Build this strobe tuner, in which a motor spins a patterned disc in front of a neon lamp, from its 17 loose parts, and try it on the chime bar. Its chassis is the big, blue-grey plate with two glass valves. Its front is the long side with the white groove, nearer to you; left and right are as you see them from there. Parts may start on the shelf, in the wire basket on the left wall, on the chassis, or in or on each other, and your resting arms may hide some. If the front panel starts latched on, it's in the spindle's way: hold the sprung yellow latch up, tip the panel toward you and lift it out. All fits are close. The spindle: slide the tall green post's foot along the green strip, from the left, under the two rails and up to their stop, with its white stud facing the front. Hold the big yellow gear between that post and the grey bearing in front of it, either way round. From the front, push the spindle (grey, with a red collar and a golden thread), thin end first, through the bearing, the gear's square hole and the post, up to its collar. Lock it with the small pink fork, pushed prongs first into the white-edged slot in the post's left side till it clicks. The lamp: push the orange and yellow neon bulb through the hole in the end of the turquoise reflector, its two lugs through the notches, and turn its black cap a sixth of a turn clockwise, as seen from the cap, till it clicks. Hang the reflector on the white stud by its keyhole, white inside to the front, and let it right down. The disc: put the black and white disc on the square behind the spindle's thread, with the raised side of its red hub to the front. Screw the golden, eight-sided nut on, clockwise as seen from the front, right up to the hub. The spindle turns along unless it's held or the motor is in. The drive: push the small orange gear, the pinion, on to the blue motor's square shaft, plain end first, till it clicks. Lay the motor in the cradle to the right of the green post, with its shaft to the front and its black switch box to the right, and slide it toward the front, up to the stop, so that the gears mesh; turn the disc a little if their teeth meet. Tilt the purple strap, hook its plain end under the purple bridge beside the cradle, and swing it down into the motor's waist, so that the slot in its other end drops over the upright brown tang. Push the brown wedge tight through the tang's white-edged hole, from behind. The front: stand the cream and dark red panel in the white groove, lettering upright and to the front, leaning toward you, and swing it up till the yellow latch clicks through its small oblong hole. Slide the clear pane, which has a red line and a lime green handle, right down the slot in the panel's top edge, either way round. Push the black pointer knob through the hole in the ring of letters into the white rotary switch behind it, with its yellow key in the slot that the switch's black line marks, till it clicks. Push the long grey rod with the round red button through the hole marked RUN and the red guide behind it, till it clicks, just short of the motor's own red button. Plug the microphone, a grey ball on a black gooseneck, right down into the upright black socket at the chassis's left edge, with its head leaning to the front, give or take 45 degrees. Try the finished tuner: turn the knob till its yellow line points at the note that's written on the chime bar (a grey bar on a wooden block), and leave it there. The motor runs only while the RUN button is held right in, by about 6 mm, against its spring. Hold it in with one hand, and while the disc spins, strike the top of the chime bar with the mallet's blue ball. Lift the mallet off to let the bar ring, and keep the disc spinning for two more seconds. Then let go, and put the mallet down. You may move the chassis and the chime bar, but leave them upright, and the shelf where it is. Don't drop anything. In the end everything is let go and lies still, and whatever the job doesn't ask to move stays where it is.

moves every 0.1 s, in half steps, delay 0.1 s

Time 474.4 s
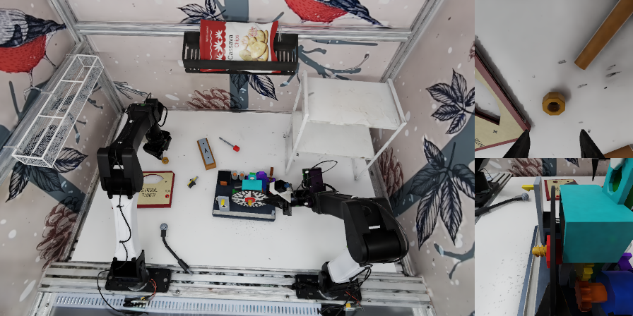C558 R523714340406533509509500600003 L425725394501600498533502594045

R500498504 L501524512510498507500
R500498504 L500504528516500505500
R500498504 L499506522514500505500
R500498504 L497512512510500505500
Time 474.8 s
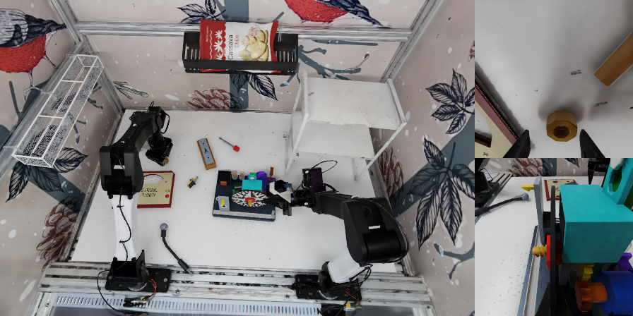C558 R523714340406533509509500600003 L425731393500600498531502595045

R500498504 L497512510508500506500
R500498504 L497508512508502504500
R500498504 L499502512508502504500
R500498504 L499502510506502504500
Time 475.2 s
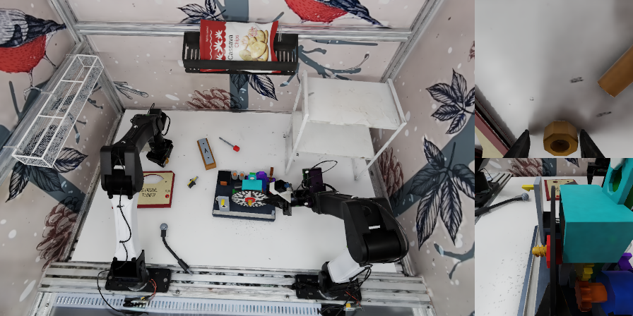C558 R523714340406533509509500600003 L425734393500600499531501595045

R500498504 L500500506504502504494
R500498504 L500500506504502504494
R500498504 L500500506504502504500
R500498504 L500500506504502504500
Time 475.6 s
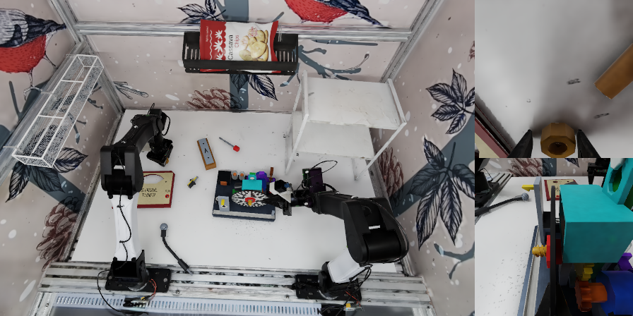C558 R523714340406533509509500600003 L425735394499600500531500595040

R500498504 L498498504
R500498504 L498496502
R500498504 L498496502
R502498504
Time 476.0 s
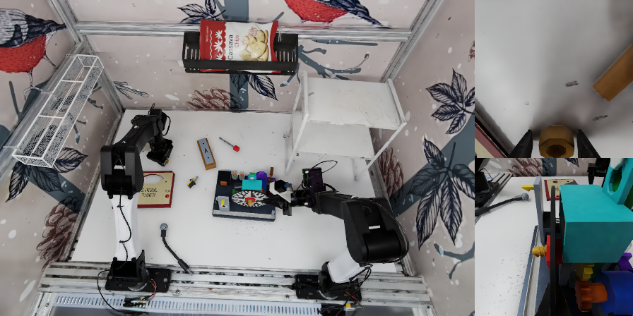C558 R523714340406533509509500600003 L425735394498600500531500595040

R500498504 L498496500502500502461
R500498504 L500496500500500502461
R500498504 L500498500500500500474
R500498504 L500496502502500500474
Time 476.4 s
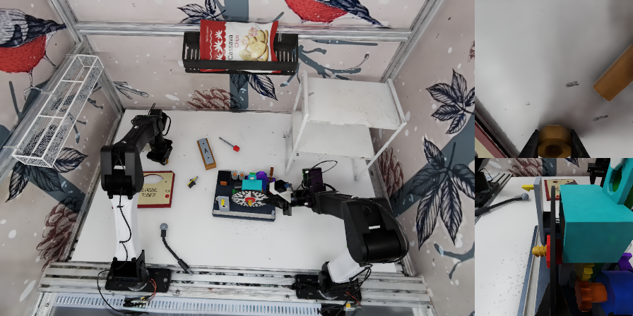C558 R523714340406533509509500600003 L424735394498600501531500595027

R500498504 L500498502502500500474
R500498504 L502476502
R500498504 L500454500
R500498504 L500454502
R500498504 L500458502
R500498504 L502466500
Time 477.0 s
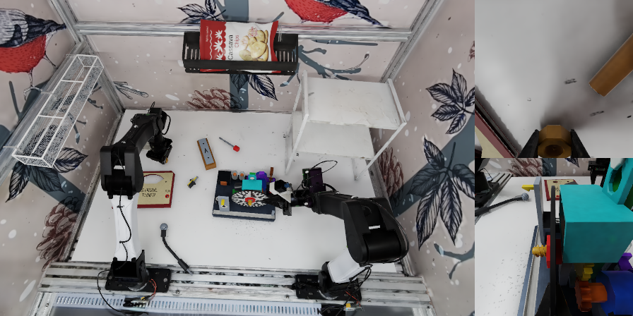C558 R523714340406533509509500600003 L424733394497600501531500595027

R500498504 L502472500
R500498504 L502472502
R500498504 L502472502
R500498504 L502476504
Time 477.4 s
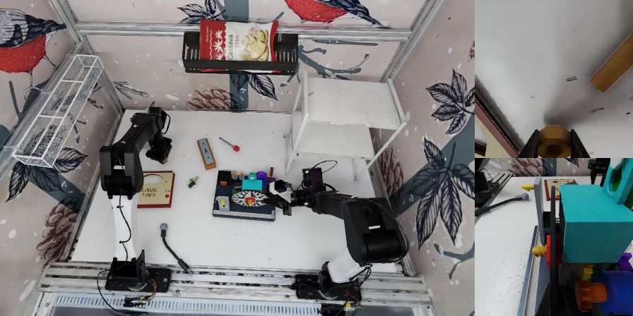C558 R523714340406533509509500600003 L424732394497600500531501595027

R500498504 L502482502
R500498504 L502492502
R500498504
R500498504 L502504498
